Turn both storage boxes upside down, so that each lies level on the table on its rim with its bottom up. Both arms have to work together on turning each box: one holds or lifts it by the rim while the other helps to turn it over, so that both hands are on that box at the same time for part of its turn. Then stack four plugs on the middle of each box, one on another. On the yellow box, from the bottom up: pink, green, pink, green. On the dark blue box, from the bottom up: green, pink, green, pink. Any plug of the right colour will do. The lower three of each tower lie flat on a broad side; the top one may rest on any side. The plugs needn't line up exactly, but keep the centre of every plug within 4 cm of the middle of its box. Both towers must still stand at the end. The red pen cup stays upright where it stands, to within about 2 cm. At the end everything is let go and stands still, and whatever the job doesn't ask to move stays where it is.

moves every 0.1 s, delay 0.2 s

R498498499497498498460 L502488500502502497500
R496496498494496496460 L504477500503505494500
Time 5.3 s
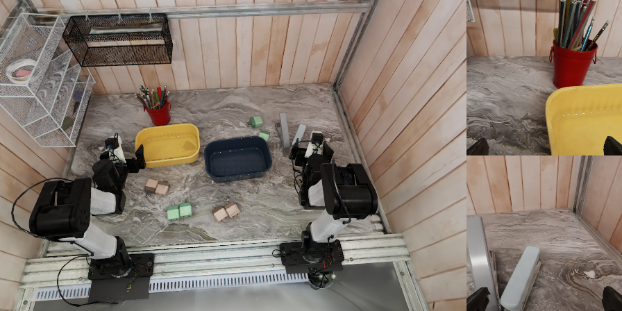C558 R570710394515517597599497485093 L406710391501520598600495500093

R493492497491493494468 L507461500506508490500
R490492498488491492488 L509449501508510488500
R488497499485489491493 L511446503508512486500
R486503497482489491500 L515449502507514485500
R484507494480488490500 L517453501505515485500
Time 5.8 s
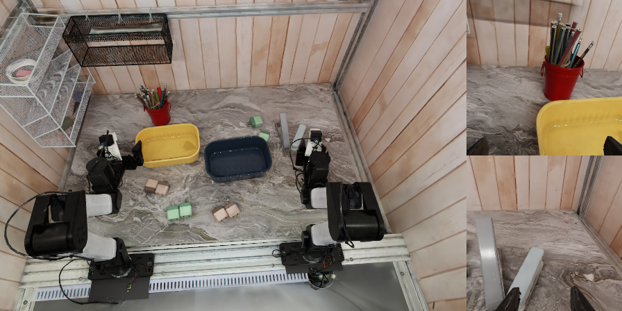C558 R568706393511521597599491491043 L407700391508514599599487493093

R484508493481488490500 L517457500504514486500
R482507492482487490500 L519454499505515486500
R478506491482486490500 L521452499506516485500
R478504491484487490500 L519455499505515486500
R476501491485487490500 L521454498505516486500
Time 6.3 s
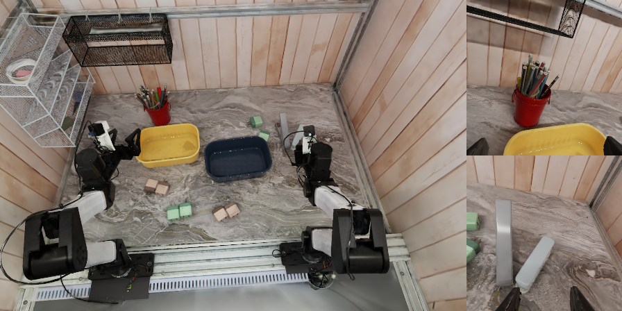C558 R564705391502537593597478506042 L413684392525504597593472477093

R475501489484486489500 L523451497506518486500
R479500490486488490500 L521455496506516488500
R479499488487487489500 L525453495506518488500
R478500487486486488500 L530452495506519488500
R481499488488488490500 L526456495506517490500
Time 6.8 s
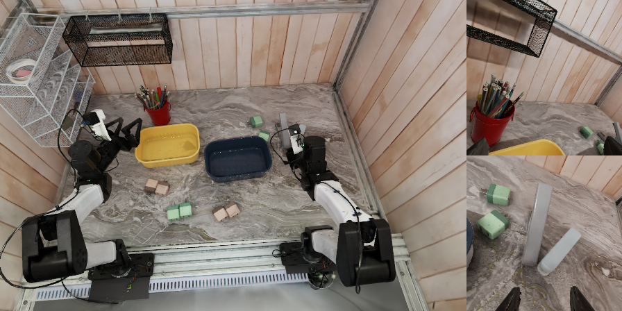C558 R555705387493553585591469527042 L420671392541494591581458460093

R479497488489488489500 L530457495506519490500
R477500486487487488500 L532459495505521490500
R481500488490489490500 L528465496505518492500
R481501488489488489500 L531463494505519492500
R479503486487487488500 L534462492505522491500
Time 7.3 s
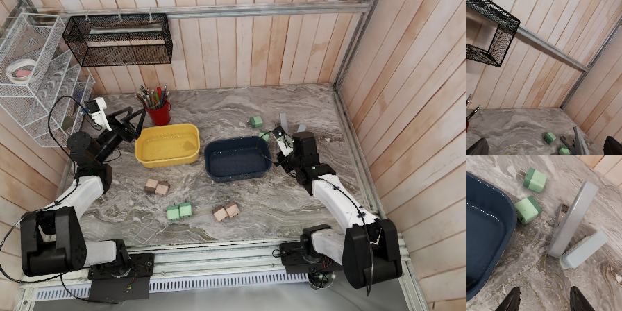C558 R545705383486565574580464548042 L429659392558485580565449444093

R482501489490489490500 L528467493505518493500
R480501488490488489500 L530468492504520493500
R479503486488486487500 L534469490504522493500
R472503484486483486500 L541468491503526494500
R472502484486482485500 L543470490502528495500
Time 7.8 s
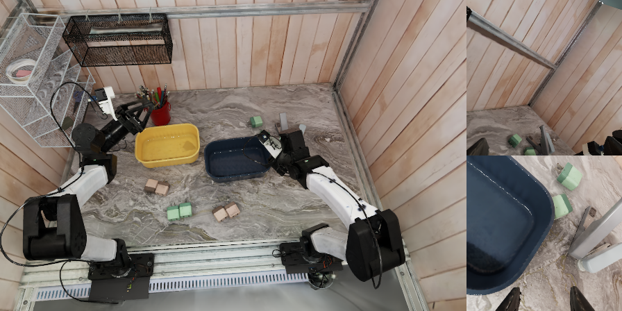C558 R537706378483576563566462564042 L440651392572478565545443431093

R475504482486481485500 L542473489501528497500
R476506481486481484500 L541477488501528498500
R477507481486480484500 L540483487500529500500
R478506482486480484500 L538488488499529502500
R480506483486480484500 L535493488498528505500
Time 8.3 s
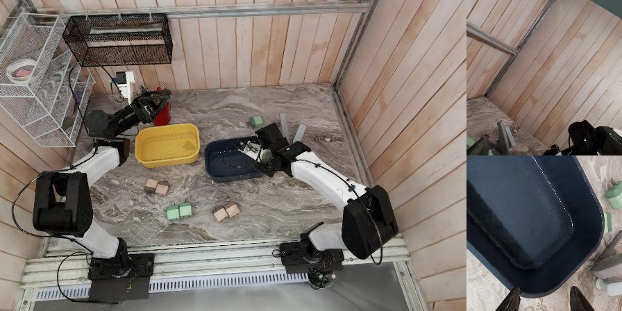C558 R523708373483587545541464584042 L456644392589473538515440421093

R482505483486480485500 L532496487498527507500
R490504486490485488500 L521496488499520506500
R493504486490485489500 L518501489498517506500
R494503486490485489500 L516504491498515507500
R491502488490486490500 L516504493499514507500
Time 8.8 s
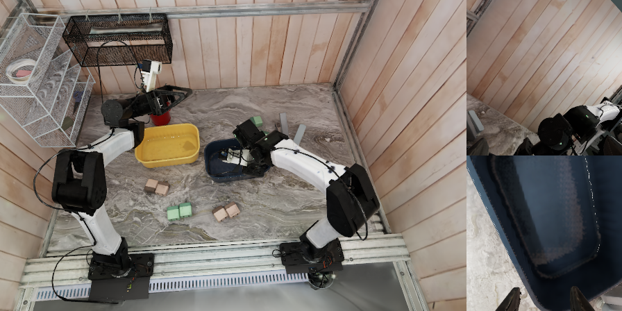C558 R515710369489595530514472595042 L468643391597478509493437422093

R492503488490486490500 L512504495499511505500
R495503488490487491500 L508502495499507503500
R496503488491488492500 L505501496500504502500
R496502488491488493500 L505499497
R495502488492490494500 L504498498
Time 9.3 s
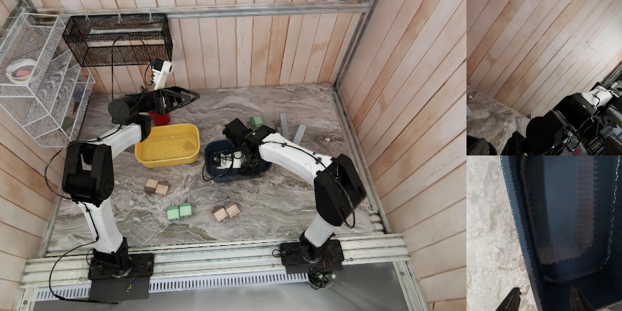C558 R511712367495598521497479598042 L473646390599484496486435426093

R494502488492491494500 L503497500
R496502489493493496500 L502497500
R498501490494495497500 L502497501
R501500491495497498500 L502497501
R501499492496498498500 L502497501
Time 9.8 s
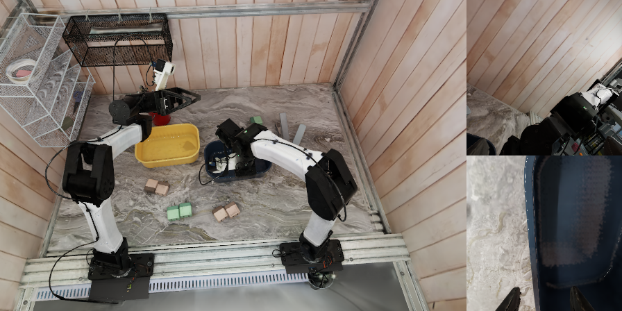C558 R508713366498599516486484598042 L473646389599485494486434426093

R500499493496498498500 L502498501
R500499493496498498500
R500499494497498499500
R501500495
R501500497
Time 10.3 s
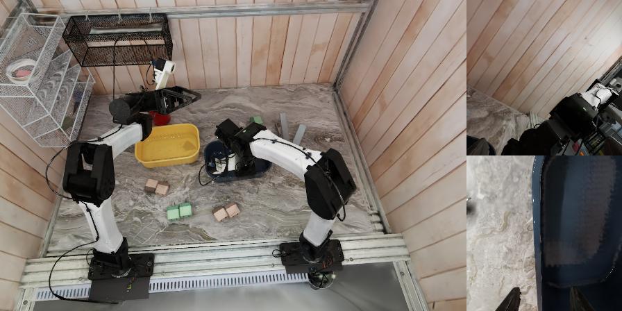C558 R508712365499599514485486598042 L474645389599485494485436425093

hold
hold
hold
hold
R498505502
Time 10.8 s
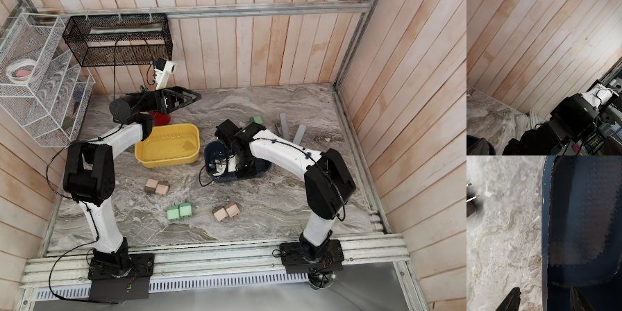C558 R508713364500599512483488598042 L474646389599485494486435426093

R496509503
R495518505
R496525505
R498527504
R500525503
R500520503
R500517503
